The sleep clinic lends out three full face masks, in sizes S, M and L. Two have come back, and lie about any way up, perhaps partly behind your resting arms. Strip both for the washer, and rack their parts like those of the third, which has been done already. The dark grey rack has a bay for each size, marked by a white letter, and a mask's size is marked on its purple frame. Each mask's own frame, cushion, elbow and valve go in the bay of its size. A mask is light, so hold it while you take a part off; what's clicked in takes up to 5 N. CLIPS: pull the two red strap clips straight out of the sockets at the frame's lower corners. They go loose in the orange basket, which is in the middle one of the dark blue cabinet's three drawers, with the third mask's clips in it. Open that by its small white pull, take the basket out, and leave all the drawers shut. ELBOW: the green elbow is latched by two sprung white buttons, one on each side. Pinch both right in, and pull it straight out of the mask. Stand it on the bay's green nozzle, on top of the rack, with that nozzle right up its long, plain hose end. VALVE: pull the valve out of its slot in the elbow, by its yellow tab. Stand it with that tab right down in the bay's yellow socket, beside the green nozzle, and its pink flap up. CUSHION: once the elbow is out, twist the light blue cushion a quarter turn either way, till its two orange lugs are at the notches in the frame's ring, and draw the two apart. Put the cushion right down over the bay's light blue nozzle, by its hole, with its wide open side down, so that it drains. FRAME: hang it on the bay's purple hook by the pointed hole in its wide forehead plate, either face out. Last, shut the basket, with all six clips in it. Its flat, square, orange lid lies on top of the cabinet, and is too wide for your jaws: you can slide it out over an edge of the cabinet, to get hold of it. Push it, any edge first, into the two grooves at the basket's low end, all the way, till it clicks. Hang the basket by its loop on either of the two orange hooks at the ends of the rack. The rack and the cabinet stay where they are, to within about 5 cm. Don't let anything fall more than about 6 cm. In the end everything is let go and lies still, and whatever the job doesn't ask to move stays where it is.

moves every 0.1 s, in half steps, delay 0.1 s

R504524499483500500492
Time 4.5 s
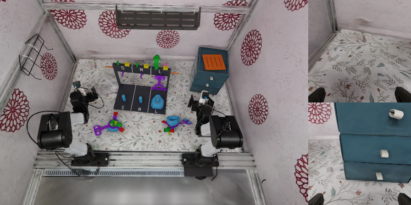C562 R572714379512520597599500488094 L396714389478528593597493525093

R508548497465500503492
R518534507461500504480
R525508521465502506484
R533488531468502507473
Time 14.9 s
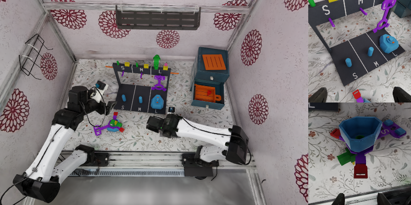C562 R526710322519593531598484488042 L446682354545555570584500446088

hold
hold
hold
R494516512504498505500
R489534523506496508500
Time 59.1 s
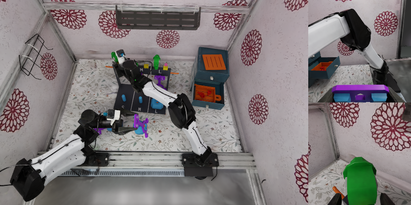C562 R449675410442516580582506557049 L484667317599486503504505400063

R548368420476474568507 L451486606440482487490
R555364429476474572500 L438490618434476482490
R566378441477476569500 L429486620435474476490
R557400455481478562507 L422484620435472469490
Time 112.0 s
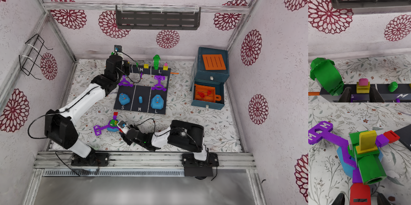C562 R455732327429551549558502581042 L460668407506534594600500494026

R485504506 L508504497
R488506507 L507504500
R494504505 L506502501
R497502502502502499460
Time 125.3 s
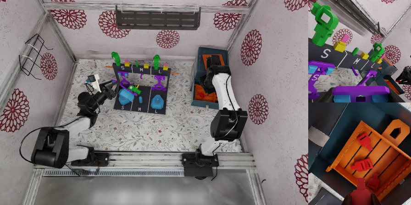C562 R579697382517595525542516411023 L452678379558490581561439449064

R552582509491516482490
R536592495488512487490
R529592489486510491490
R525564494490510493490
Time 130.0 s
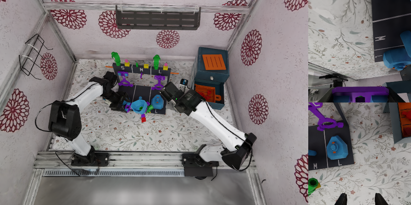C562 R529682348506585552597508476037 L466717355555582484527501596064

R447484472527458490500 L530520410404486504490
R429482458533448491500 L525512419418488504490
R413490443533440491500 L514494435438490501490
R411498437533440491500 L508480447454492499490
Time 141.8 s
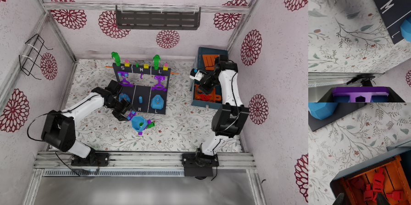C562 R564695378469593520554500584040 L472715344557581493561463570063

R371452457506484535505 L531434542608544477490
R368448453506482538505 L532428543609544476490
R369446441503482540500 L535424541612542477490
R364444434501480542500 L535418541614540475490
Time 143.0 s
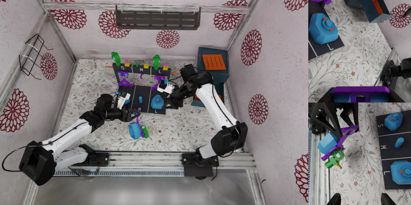C562 R513681347431573495515521596051 L482699342585543531553435445063

R490480493501500512500 L535366497629530472490
R492480496503500510500 L534364492630528471490
R492482496503500510500 L532364486630526471490
R492482496503500510500 L531362482632524469490
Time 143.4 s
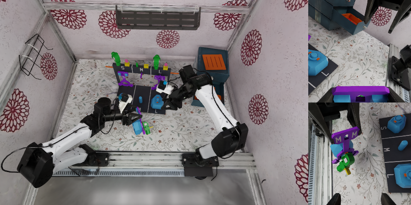C562 R512681346430571494515523596051 L486691339593524529536465414063

R495484496503500508500 L528364477631520468490
R496488498 L527366473631518465490
R499494498 L527378473622516467490
L526386471615514467490
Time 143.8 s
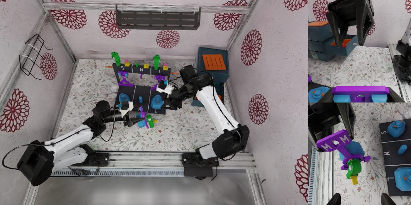C562 R511679345428569495514522597051 L491683334598505521520507402063

L521396477598510467490
L514404482582506469490
L506414491561500472490
L500420497548496474490
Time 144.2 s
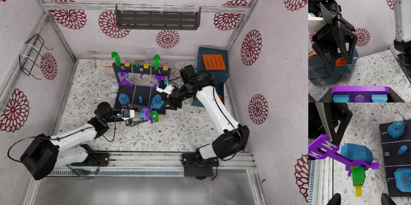C562 R511678345427568495514522597051 L495678330599495510511537408063

L497424500539494476490
L497428502532492476490
L498430504529492479490
L496432505528492477490
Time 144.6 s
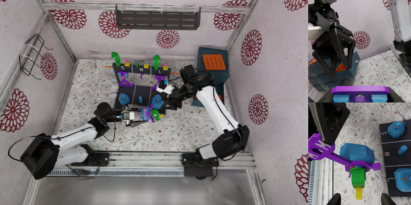C562 R511678345427568495514522597051 L496677329599493508510543410063

L495434506526492478490
L495438506523494481490
L495448504518494484490
L497456502515496486490
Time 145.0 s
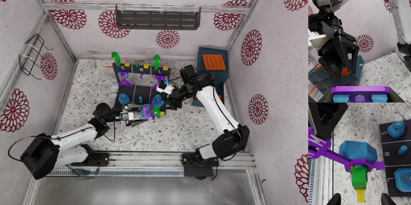C562 R511678345427568495514522597051 L496674330599488509514548413063

L497466500512498489490
L499480498508500494490
L499492498
hold
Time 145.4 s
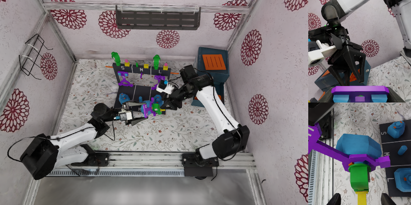C562 R511678345427568495514522597051 L495668330598482509518553417064

L500504500
L500506500
L500506500
L500506500
L500506500
L502504499
L502506499
L502504499
L500504500
L500504500
L500504500
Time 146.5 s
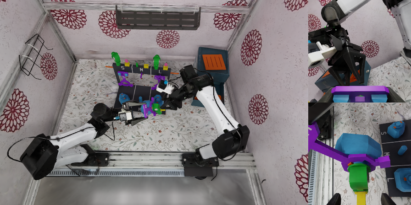C562 R511678345427568495514522597051 L495668330598482509517553417064

hold
hold
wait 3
R483514510508502501500
R463526520515504504500
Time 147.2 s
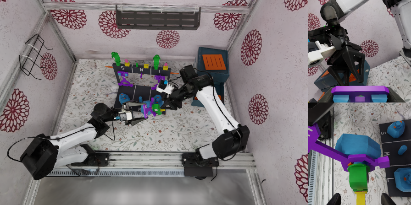C562 R511679345427569495514522597051 L495669330598482509517553417064

R454538505514500502500
R452538496512498503500
R467520502511500502500
R481504512511502504500
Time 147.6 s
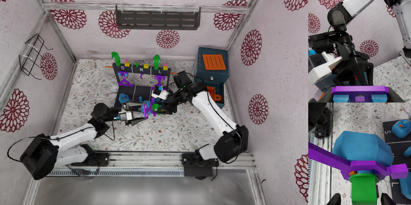C562 R506686342429570494512520597051 L495669330598482509517553417064

R490490520511504504500
R493492518508502504500
R495494514505502504500
R496494511
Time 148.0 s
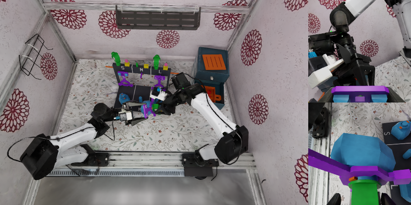C562 R504687342428569497512517598051 L495669330598482509517553417064

R496496511
R496496505
R498498504501500502460
R498500501500500500460
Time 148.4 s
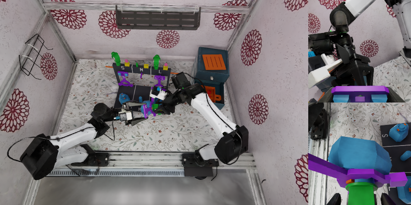C562 R504686343427569498512516598042 L495669330598482509517553417064

R500500500500500500467
R500500500500500500474
R500500500500500500474
R500500500500500500474
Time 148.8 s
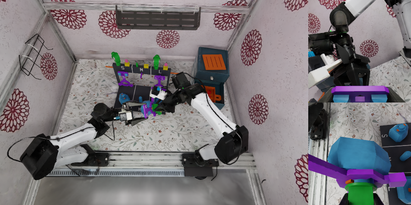C562 R504686344427569498513516598027 L495669330598482509517553417064

R500500497500498500490
R502502493499496498490
R511498494
R521496495
R528492491
R534490492
R535486497499502498490
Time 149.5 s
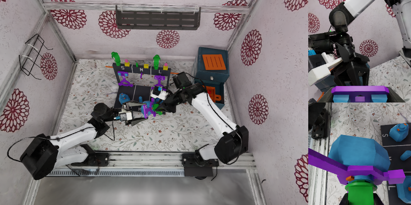C562 R505686343427568497511516598027 L495669329598483509517552416064

R534484499
R526486501
R517488500
R508488497
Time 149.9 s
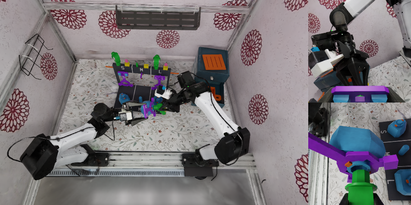C562 R510685344427569498513517598027 L495668329598482509517553417064

R503488498
R502488499 L501504502
R503486500 L501504502
R503488500 L501504502
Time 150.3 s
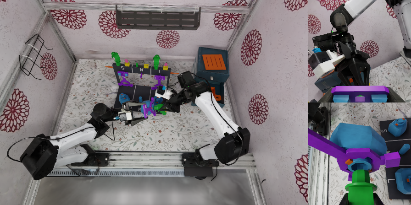C562 R510685343428569497513517598027 L495668329598482509517553417064

R502492499 L501504502
L501504502
L501504502
L501504502
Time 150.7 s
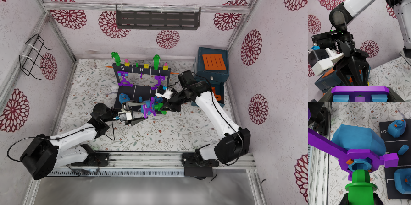C562 R510684343428569498512516598027 L495668329598482509517553417064

L501504502
L501504502
R520488513502508499490 L501504502
R542478526500516497490 L501504502
R534456572503528498490 L501504502
R515442608509536498490 L501504502
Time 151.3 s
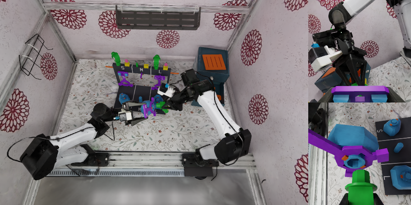C562 R514681347428569502518515597027 L495668329598482509517553417064

R480438634508540501490
R462450647504544502490
R442460653501546504490
R426462649503546508490
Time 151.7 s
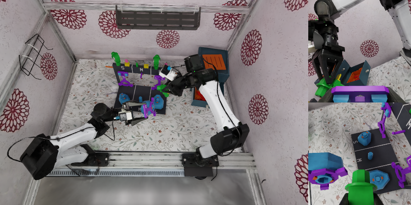C562 R512669365429567521535508593027 L495668330598482509517553417064

R410462644506546511490
R404462646508550514490
R401462648512558516490
R400464651516566518490
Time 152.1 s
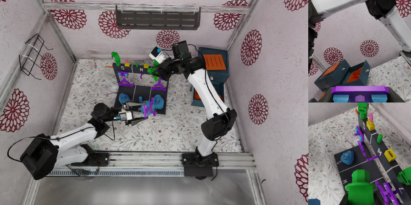C562 R498661385431563536551507586027 L495669330598482509517553417064

R401470638518566521490
R402470630521566522490
R418472611522554523490
R431470598523546525490
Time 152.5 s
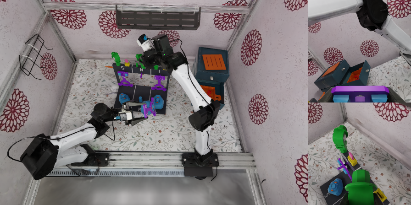C562 R482656401439555557570504571027 L495669330598482509517553417064

R459494573517534520490
R475510553512524513490
R489532538506518508490
R493552528501512502490
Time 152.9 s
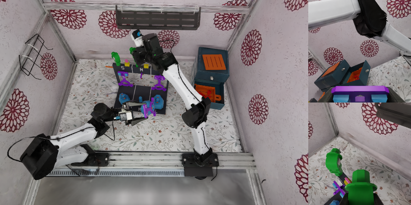C562 R475655408443547567578505562027 L495669330598482509517553417064

R495542521501510502490
R496508515506508505490
R495486514509508508490
R498486511508506507490
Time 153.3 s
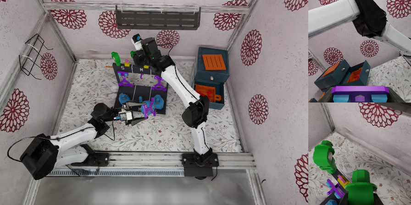C562 R475663409446550567580505560027 L495669330598482509517553417064

R500486510508506507490
R497486510508506507490
R498486507506506505490
R500486507505504504490
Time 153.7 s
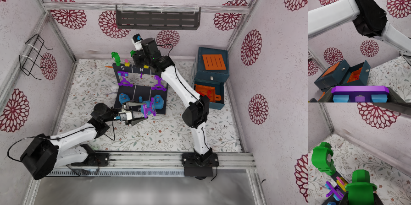C562 R475663410446549569580505559027 L495669330598482509517553417064

R498488504505502504490
R498490501
R499494498
R499494498
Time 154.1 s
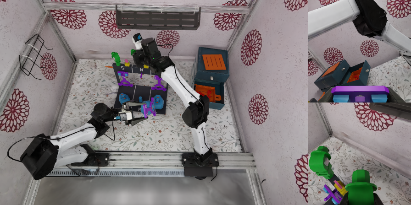C562 R475662411447547571581505558027 L495669330598482509517553417064

R500496497
R500496497
hold
hold
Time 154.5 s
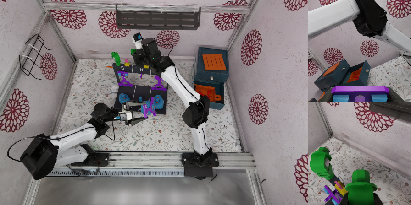C562 R475661411447546571581505558027 L495669330598482509517553417064

hold
R497504500
R497504500
R499504498
R497504500
R497504500
R497504500
R500504500
R500506500
R500508500
R500508500
hold
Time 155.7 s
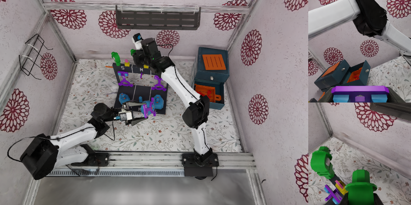C562 R475662411447547571581505558027 L495669330598482509517553417064

R500496500
R499494498
R499494498
R499494498
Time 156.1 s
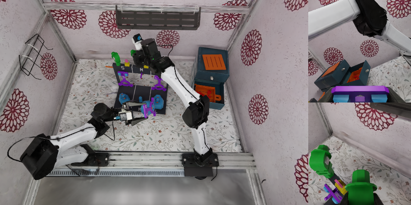C562 R475662411447547570581505558027 L495669330598482509517553417064

R500494500
R502494499
R502496499
hold
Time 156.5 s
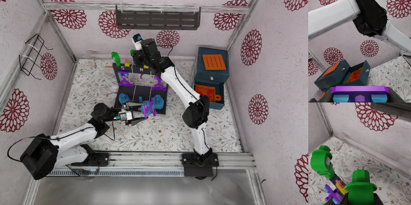C562 R475662411446547571581505558027 L495669330598482509517553417064

hold
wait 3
R500506503500502500490
R499510506501502502490
R499516506
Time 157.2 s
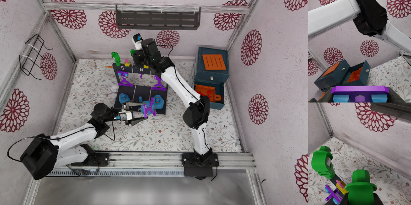C562 R475662411446546571581505558027 L495669330598482509517553417064

R501518504
R502516503
R502510503
R504512505
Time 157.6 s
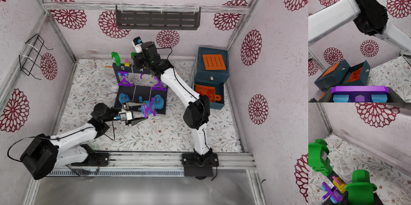C562 R475667411447547570581505558027 L495669330598482509517553417064

R505514504501502502490
R505508504
R502502503
R502502503
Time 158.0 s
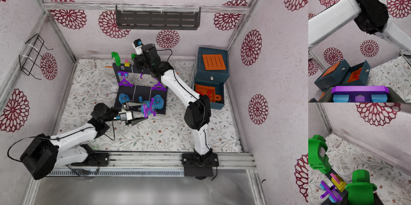C562 R475669411446547570581505558027 L495669330598482509517553417064

R502502503
R504502505
R504502505
R502502503
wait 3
R501504502500502500524 L495494524468498494490
R502506499499500498524 L489486548438496486490
R506482478499498506521 L483482578415492479490
R512460459497494512500 L476474598405488473490
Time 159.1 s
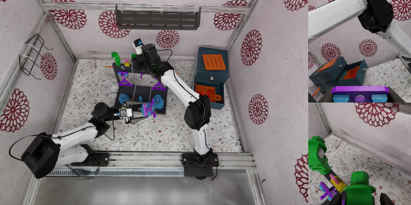C562 R475669411447546571582506557049 L495670333598483513519538409063

R517428432494486532500 L470464607405488466490
R518398420491480552500 L465458608407488462490
R517410412486474565509 L460460607408490456490
R520432423478472571509 L456464605407490452490
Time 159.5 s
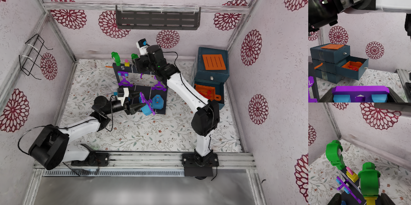C562 R478659401438539568577519560052 L490670350594482530529490405063

R523476433474474562505 L450468604407492449490
R522504439469474553500 L446470602409492445490
R513512448474476539506 L440470600413494440490
R509502456479478533506 L436474598415494439490
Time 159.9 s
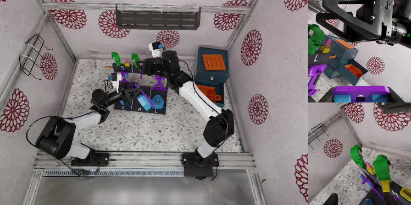C562 R485655391423526559563547562059 L483669368587481546528443423063

R502482459487478532507 L430480597421494437490
R501474457489476533500 L427482596427492439490
R511484444485474536500 L434484582443492447490
R523496433480472540500 L443484567458494457490
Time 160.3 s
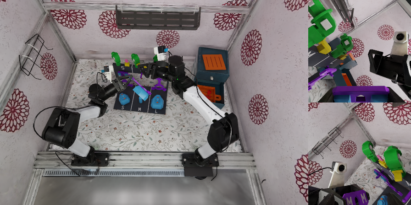C562 R487654385415516551549561562067 L472671383578481560513412454063

R536520424474470539509 L464480539476496471490
R540528420473470537509 L481476522488498481490
R535544427471474531505 L492476509496500488490
R530554433472478526500 L493476508501500492490
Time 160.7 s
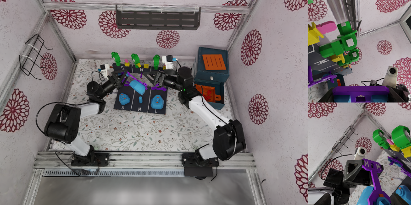C562 R494659375409506541530577557076 L467672390574481565503405468063

R517538450479482523508 L493476508502500493490
R511518464485486521508 L495476506502498493490
R505498476492492523506 L494482505
R506492481495496526500 L495492504
